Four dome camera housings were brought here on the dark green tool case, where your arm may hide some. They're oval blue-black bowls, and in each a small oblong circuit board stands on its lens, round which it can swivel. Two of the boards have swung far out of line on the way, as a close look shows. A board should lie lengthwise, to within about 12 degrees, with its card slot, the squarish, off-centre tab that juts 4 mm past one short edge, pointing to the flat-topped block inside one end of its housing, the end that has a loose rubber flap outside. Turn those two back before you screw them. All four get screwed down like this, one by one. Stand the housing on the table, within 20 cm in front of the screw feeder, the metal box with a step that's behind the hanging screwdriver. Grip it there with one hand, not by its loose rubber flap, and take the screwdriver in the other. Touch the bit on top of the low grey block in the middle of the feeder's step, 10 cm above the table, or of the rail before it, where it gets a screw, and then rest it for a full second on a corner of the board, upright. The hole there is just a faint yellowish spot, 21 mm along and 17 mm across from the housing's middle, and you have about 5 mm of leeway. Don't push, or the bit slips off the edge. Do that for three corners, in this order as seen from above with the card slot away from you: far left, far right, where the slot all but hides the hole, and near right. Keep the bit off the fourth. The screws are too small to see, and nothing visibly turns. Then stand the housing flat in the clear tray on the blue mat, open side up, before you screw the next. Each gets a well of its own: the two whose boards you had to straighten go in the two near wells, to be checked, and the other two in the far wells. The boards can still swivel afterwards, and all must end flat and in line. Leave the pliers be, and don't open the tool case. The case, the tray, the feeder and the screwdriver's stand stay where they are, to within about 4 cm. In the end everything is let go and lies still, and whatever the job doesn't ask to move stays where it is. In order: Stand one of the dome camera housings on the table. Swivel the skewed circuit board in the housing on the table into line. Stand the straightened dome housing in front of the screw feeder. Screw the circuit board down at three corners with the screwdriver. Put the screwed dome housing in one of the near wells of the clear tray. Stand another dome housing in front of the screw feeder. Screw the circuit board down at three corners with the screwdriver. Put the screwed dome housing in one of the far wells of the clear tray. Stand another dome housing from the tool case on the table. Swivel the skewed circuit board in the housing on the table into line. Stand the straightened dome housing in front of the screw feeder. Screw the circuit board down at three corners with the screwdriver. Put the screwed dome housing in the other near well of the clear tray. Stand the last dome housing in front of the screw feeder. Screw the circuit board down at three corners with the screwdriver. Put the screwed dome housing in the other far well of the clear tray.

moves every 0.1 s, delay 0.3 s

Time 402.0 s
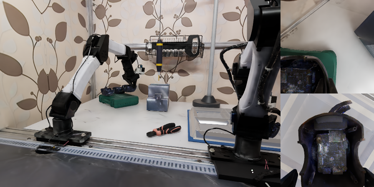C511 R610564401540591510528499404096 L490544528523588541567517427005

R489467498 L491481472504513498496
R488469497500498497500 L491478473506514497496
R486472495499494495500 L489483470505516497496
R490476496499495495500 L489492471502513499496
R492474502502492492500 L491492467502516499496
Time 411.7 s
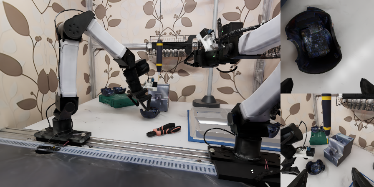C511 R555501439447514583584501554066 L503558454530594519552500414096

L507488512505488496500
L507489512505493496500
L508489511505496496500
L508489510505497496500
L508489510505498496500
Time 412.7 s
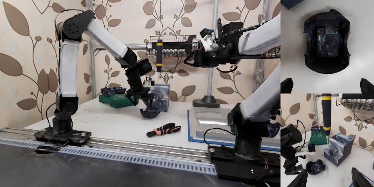C511 R555501439446514583584501554066 L503556456526593527573500431097

hold
hold
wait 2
L499501499
L499502498
L498502498
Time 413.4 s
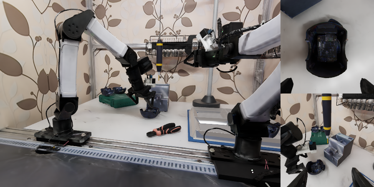C511 R555501439446514583584501554066 L505555457528591530573500431097

L498502498
L499502499
L499502499
L499502499
L499502499
L499502499
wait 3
L501505501
L502510502
L504516505
L507522507
L508527509
L508528510
R498499502 L508524510
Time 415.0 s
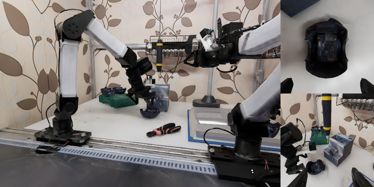C511 R555501439446514583584501554066 L505556458528591530573500431097

R497498505 L508520509
R491494513501501501500 L508512509503500497500
R486487520503501501500 L507506508505500495500
R481480528505502502500 L507500508508500492500
R482471533507504502500 L507495508511500489500
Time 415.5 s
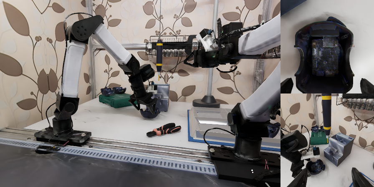C511 R555501440446514583584502554066 L508564459528592529573500431097

R482466535509506503500 L507489510516499485500
R482461535511506503500 L510483513520499481500
R482461536511506504500 L512480514522499479500
R482463536510506504500 L514480514523500478500
R481464536510506504500 L515479514524500478500
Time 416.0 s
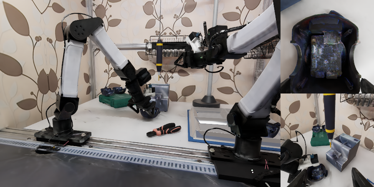C511 R546502450445516582583503555066 L506567459535587536573499431097

R480464535510506504500 L515476514525499477500
R482465533509505504500 L515474514525499476500
R483467532509505504500 L514475515525499476500
R486471527507505504500 L512480513524499477500
R487475524506504504500 L511482512524499478500
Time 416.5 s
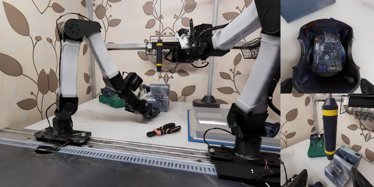C511 R537496464447510584584501554066 L506568458550569552572499431097

R485480526505503503500 L510481510522499479500
R484482529505503503500 L510478510521499480500
R487484523504502502500 L509474510517499483500
R488485521504502502500 L508475508514499486500
R489483518504502503500 L505479507511499489500
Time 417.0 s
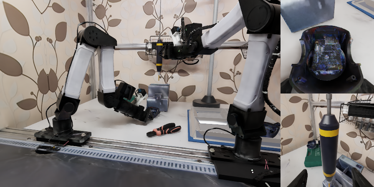C511 R531492474448506585586501552066 L507570459561547564572501431097

R488483519504502503500 L503488504508499493500
R489486516504502502500 L501495502505499496500
R491488514503502502500 L500496502504499497500
R492487512503502502500 L500497502503499498500
R492486511504502502500 L500499502503499499500
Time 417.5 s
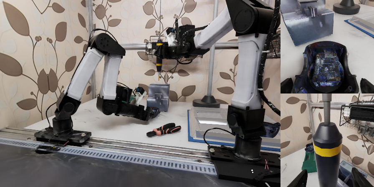C511 R527491482449506586586501551066 L509566461565532569572500431097

R492486510503501502500
R492487509503501502500
R494487507503501502500
R494489505503501502500 L500498501
R495490503502501502500 L501498501
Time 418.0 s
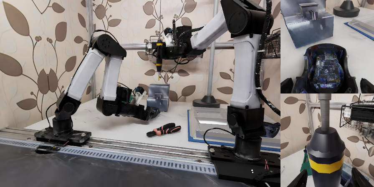C511 R525491486449505586586500551066 L509565461566529570573500431097

R495490503502501502500
R495489503503501502500
R495489503503501502500
R496490502502501502500 L501500500500500500468
R499493502 L500500500500500500468
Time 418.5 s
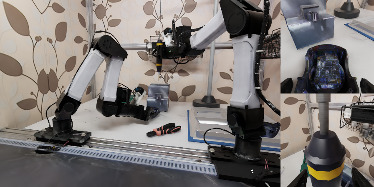C511 R524491487449505586586500551066 L509565462565528570573501432097

R501496501 L500500500500500500483
L500500500500500500489
L500500500500500500489
L500500500500500500489
hold
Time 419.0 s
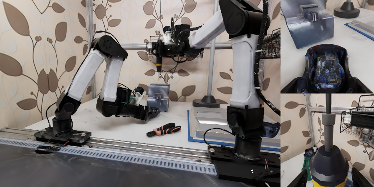C511 R523488487450502587587501550066 L509565462565528570573501432076

hold
L500501500
L500502500
L500503500
L500504500
L500504500
L500504500
L500504500
L500504500
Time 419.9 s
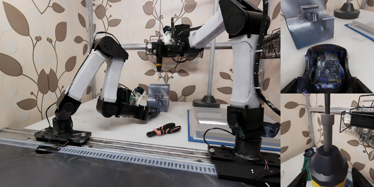C511 R523488487450502587587501550066 L509565462566527571573501432076

L499504500
L499504499
L499504499
L499504499
L499504499
L499504499
L499504499
L499504499
L499504499
L499503499
L499503499
L499503499
L499503499
L499503499
L499503499
L499503499
L499503500
L499503500
L499503499
L499503499
L499503499
R500501500500500499460 L499503499
R500501500500500499460 L499503499
R500501500500500500471 L499503500
R500501500500500500487 L499503500
R500501500500500500488 L499503499
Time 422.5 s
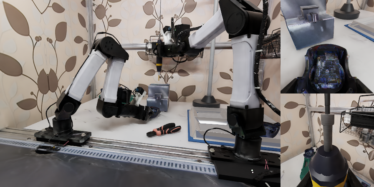C511 R523488487450502587587501550039 L509565462566526571573501432076

R500501500500500500488 L499503500
L499503500
L499503499
L499503500
L499502500
L499502500
L499502500
R500510510 L499502500
R500520520 L499502500
R500529528 L499502500
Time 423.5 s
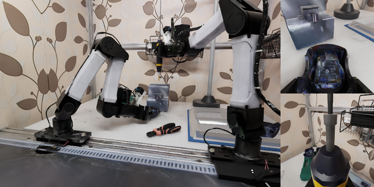C511 R523488487450502587587501550031 L509565462566526571573501432076

R501533531 L499502500
R502527529 L499502500
R501522525 L499502500
R500520521504498501490 L499502500
R499519513503498501490 L499502500
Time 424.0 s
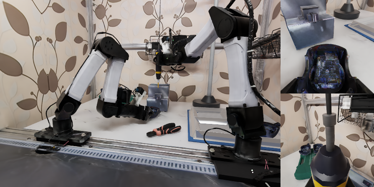C511 R523501495451505587587502549031 L509565462566526571573501432076

R498520507502498500490 L499502500
R498524503498499499490 L499502500
R499531501495499498490 L499502500
R499536500493499497490 L499502500
R499541500490499496490 L499502500
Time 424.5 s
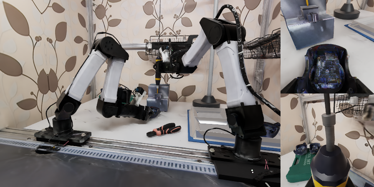C511 R523508501451500587587501549031 L509565462566526571573501432076

R499541501489499496490 L499502500
R499542501488499496490 L499502500
R499533501489499496490 L499502500
R499525501490499496490 L499502500
R498511500491499496490 L499502500
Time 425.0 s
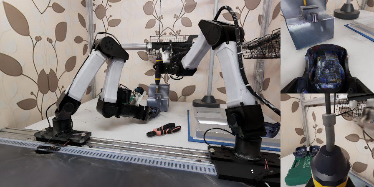C511 R523508501451496587587500549031 L509565462566526571573501432076

R498498499492499497490 L499502500
R493492489493499497490 L499502500
R488486477494499498490 L499502500
R484491466496499498490 L499502500
R478498459 L499502500
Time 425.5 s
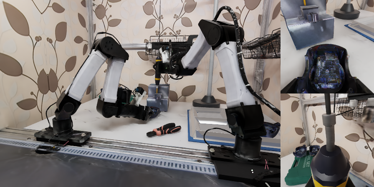C511 R523508502451498587587500549031 L509565462566526571573501432076

R479503461500499500490 L499502500
R482512466 L499502500
R487514472503502501490 L499502500
R489512475504502501490 L499502500
R492503482505501502490 L499502500
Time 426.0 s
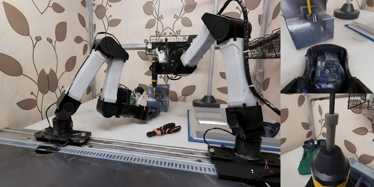C511 R517511489449504586586501551031 L509565462566526571573501432076

R494500486505501502490 L499502500
R495501490505501502490 L499502500
R494505490503501501490 L499502500
R493509492 L499502500
R493511493 L499502500
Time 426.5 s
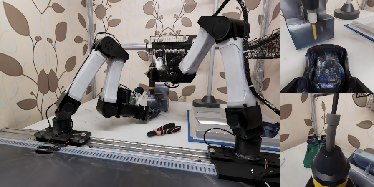C511 R514518481450502587587501550031 L509565462566526571573501432076

R494511495 L499502500
R495511495 L499502500
R494512495 L499502500
R494513495 L499502500
R494513496 L499502500
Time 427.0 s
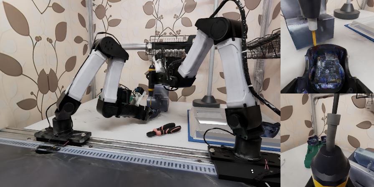C511 R513520479451499587587501549031 L509565462566526571573501432076

R494510497 L499502500
R495507497 L499502500
R495505497 L499502500
R495505497 L499502500
R495505497 L499502500
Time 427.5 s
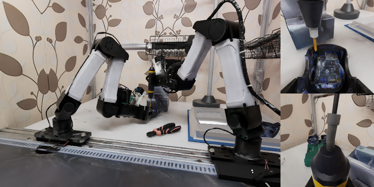C511 R513522479451499587587501549031 L509565462566526571573501432076

R496505498 L499502500
R497505499 L499502500
R499505500 L499502500
R499504500 L499502500
R500503500 L499502500
